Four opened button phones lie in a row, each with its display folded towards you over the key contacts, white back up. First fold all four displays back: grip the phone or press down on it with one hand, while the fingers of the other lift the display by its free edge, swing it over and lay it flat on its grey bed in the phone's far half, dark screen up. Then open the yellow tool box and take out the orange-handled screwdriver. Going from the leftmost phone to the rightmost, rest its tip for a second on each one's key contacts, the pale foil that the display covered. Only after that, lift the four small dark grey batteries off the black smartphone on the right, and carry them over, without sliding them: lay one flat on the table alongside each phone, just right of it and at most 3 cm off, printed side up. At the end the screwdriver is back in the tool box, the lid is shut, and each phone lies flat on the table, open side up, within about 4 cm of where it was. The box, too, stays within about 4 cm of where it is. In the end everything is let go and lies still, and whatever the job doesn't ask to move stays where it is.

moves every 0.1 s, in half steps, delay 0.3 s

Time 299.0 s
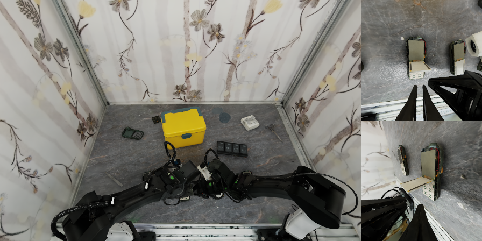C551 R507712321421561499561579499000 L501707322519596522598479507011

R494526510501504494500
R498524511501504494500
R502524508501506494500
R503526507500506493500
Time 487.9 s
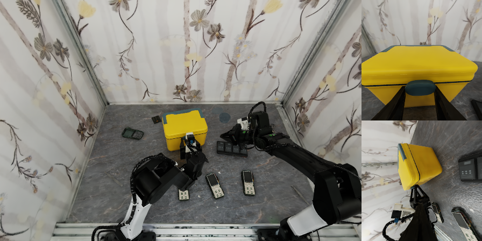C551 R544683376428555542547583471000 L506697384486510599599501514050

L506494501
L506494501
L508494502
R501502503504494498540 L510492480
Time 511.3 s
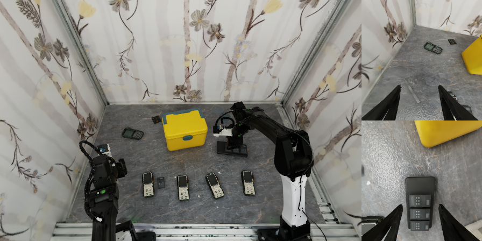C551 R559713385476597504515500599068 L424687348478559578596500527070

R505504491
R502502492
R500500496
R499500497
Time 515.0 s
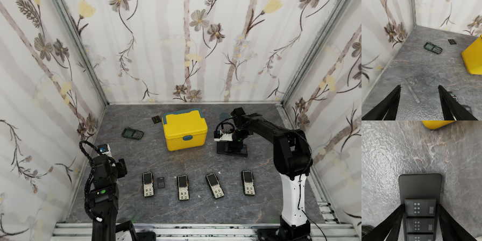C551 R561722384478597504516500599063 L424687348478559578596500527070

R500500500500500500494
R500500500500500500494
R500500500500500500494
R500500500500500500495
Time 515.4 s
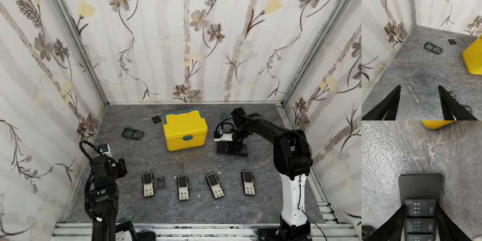C551 R561722384478597504516500599054 L424687348478559578596500527070

R500500500500500500495
R500478500500500500507
R500456500
R500434500
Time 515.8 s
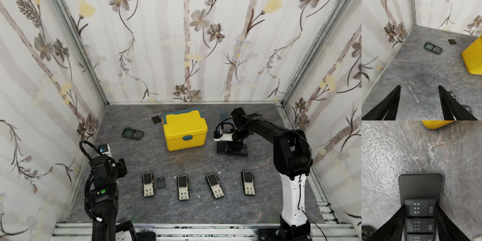C551 R561722384478597504516500599053 L424687348478559578596500527070

R499414502
R498410503
R500410500
R492422479
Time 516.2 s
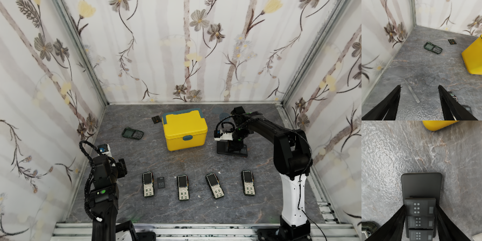C551 R561720384478598502516501599053 L424687348478559578596500527070

R483434462503496502500
R470440440503494502500
R456444425505490503500
R450450424505490503500
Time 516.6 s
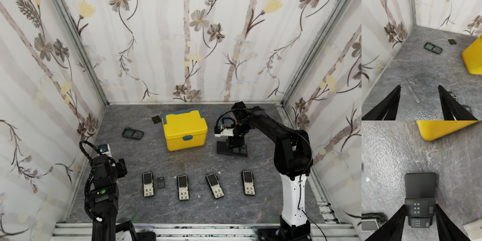C551 R561713384478598502516502599053 L424687348478559578596500527070

R447452429508490502500
R446454438510492503500
R445456437510492503500
R459460459509496505500
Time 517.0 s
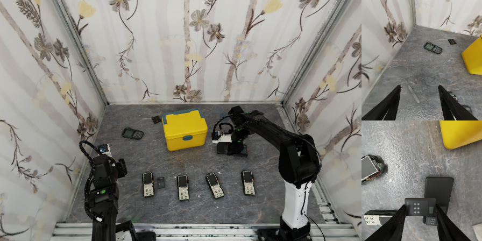C551 R556710372479598498511504599053 L424687348478559578596500527070

R456462460510496506500
R454464456510496506500
R445466439509494505500
R452464455509494505500
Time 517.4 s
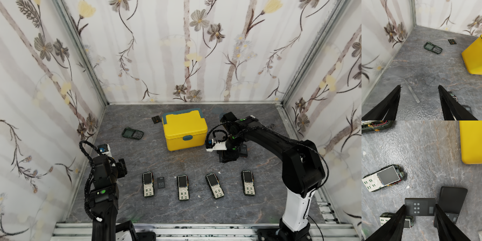C551 R548708362479598497506504600053 L424687348478559578596500527070

R450464459510496506500
R450470459509496505500
R441472446508494507500
R450470459508494507500
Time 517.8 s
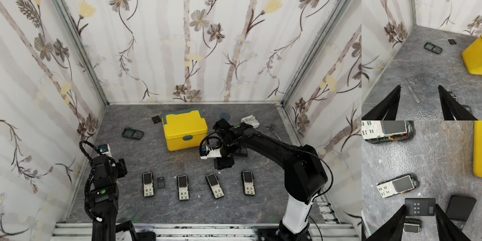C551 R541707353479598496502504600053 L424687348478559578596500527070

R449470460508496507500
R444472462509496508500
R433474453508494507500
R446474461508494507500
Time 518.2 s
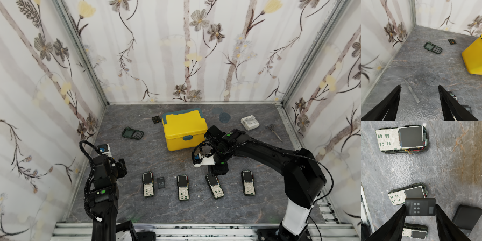C551 R533707345480598495497504600053 L424687348478559578596500527070

R445484472507496509500
R445492483507498509500
R442498484508498507500
R452498487506496506500
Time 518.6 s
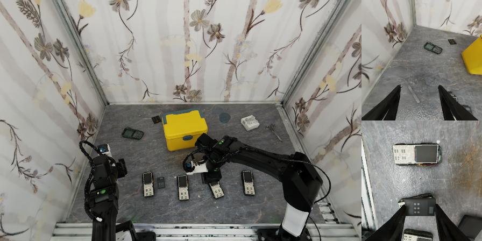C551 R525707337480598495493504600053 L424687348478559578596500527070

R460504497506498506500
R468504507505502508500
R470506508505502508500
R472506504506500506500
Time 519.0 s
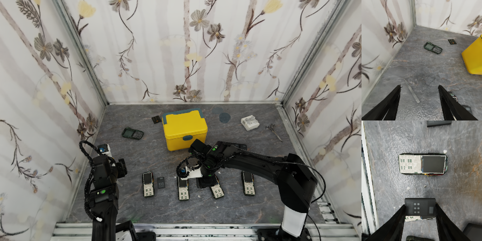C551 R519710333480598495491504600053 L424687348478559578596500527070

R478506501506498506500
R485508502504498505500
R490510501
R490514501
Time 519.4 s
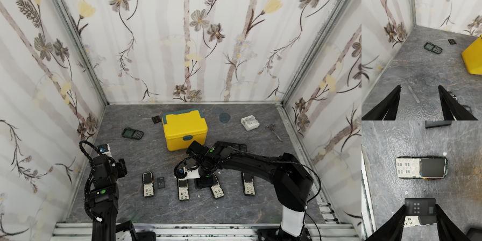C551 R517712333480598495492503600053 L424687348478559578596500527070

R490514501
R490508501
R490502501
R491496499
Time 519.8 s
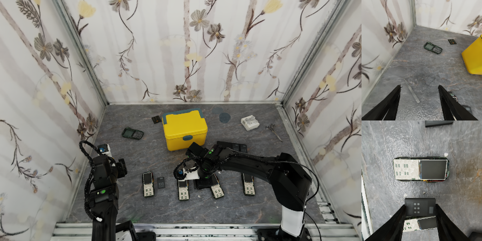C551 R516715333479598496492503600053 L424687348478559578596500527070

R491494499
R493494500
R493494500
R494494499
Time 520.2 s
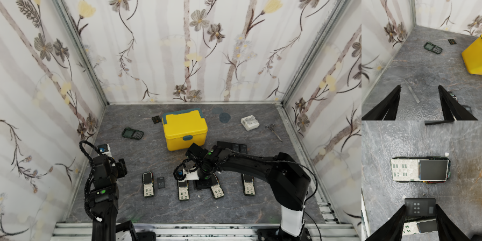C551 R516716334479598496492502600053 L424687348478559578596500527070

R494494499
R496494500
R497496501
R499496502
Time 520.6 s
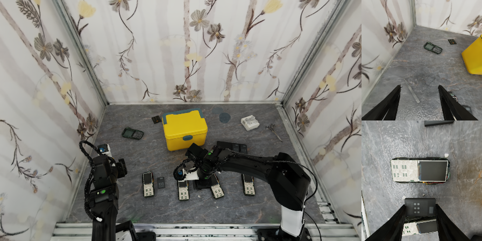C551 R516716334479598496492502600053 L424687348478559578596500527070

R499496502
R499496502
R500496500
R500496500
hold
R500496500
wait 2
R497508498
R495518497
R495528497
R497532498
R498534499
R500530500
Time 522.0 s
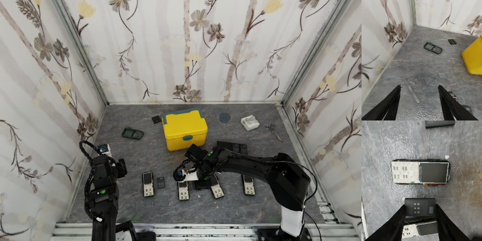C551 R515717333478597497491501600053 L424687348478559578596500527070

R500532500
R500534500
R501538498
R502540497
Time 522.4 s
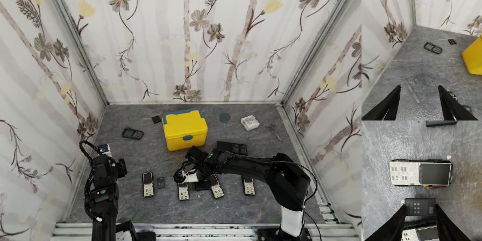C551 R515719333476597498491500600053 L424687348478559578596500527070

R504538498
R502532497
R502526497
R504524498
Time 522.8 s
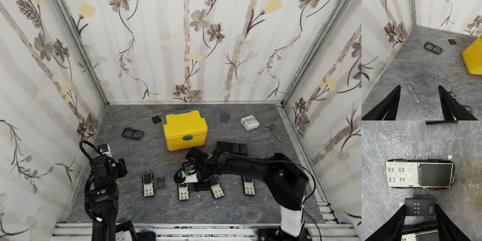C551 R514721333476597498491500600053 L424687348478559578596500527070

R505524496
R505524496496502495500
R505520496
R502512497
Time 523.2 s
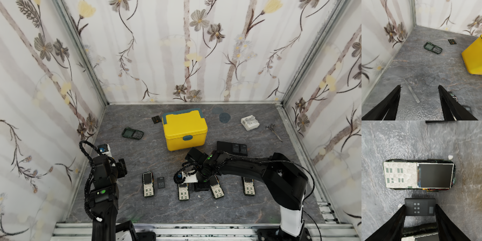C551 R514722334476597498491500600053 L424687348478559578596500527070

hold
hold
hold
R500500500502500501515
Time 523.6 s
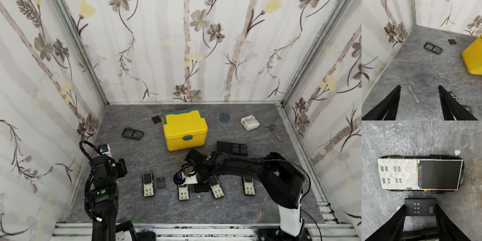C551 R515725333478597497492502600053 L424687348478559578596500527070

R500500500500500500515
R500500500500500500510
hold
hold
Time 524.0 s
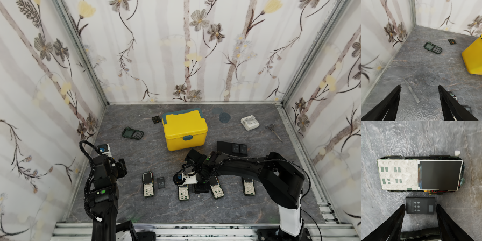C551 R515725333478597497492501600063 L424687348478559578596500527070

hold
R502476501
R502454501
R498432503
R494414506
R495408504504500505500
R499410502
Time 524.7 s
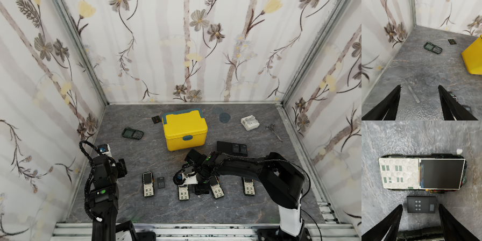C551 R515724333479598496492503600068 L424687348478559578596500527070

R518426513
R532440524502504501500
R553448541502506501500
R566448558502506504500
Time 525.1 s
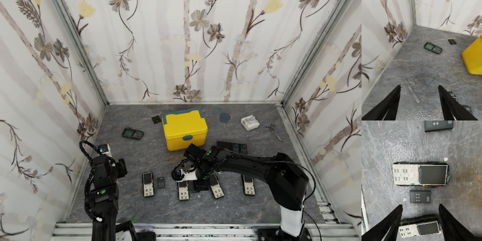C551 R514715333478597496492502600068 L424687348478559578596500527070

R565444562504504505500
R565446560505502508500
R560448555505500508500
R562452556505500508500
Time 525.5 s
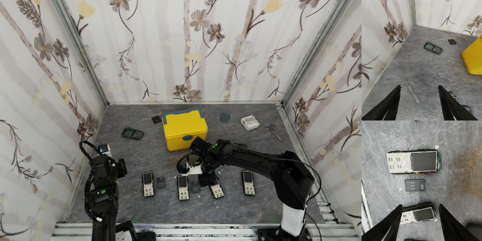C551 R522711339480598496498503600068 L424687348478559578596500527070

R544456540505498508500
R543458542504498509500
R546460544504498509500
R554460553504498509500
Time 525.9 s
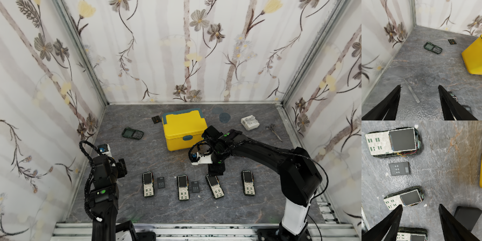C551 R533709349481598498503502600068 L424687348478559578596500527070

R544464543502498508500
R545472541503498507500
R548480540500498507500
R557486548499500506500
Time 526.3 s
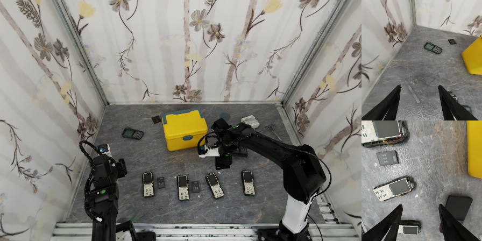C551 R541707357480598500506501600068 L424687348478559578596500527070

R545488541
R548494540498500503500
R549498539497498505500
R557496548497500505500
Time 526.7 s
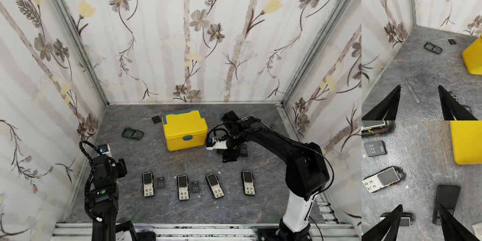C551 R550704365478598502509500600068 L424687348478559578596500527070

R546496539
R548498540
R544502536497498505500
R545502538
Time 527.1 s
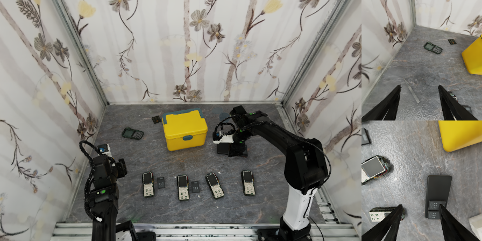C551 R559705372479598503513500599068 L424687348478559578596500527070

R539502528497500505500
R533506522
R521510515
R519514516497496505500
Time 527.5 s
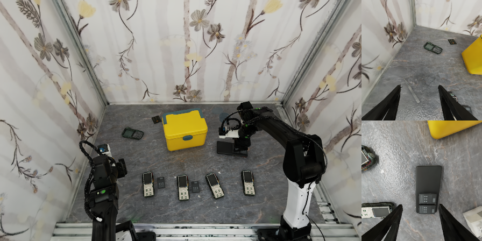C551 R566707379479598503515500599068 L424687348478559578596500527070

R513512513499496506500
R509510512
R506508510501498505500
R500510507501498505500
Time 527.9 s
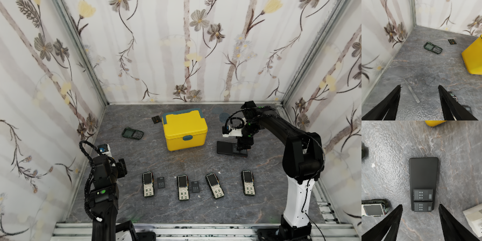C551 R570710382479598502516501599068 L424687348478559578596500527070

R500516504
R500520500
R499520497
R500516496497498505500
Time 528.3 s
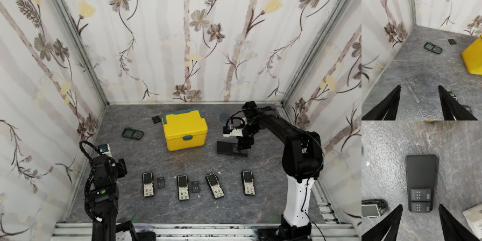C551 R571711383479598503516500599068 L424687348478559578596500527070

R499510497497498505500
R500508496
R500508496497498505500
R500506496497498505500
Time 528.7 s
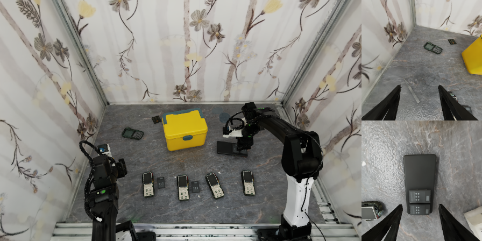C551 R571713383479598504516500599068 L424687348478559578596500527070

R500506496
R502504497
hold
hold
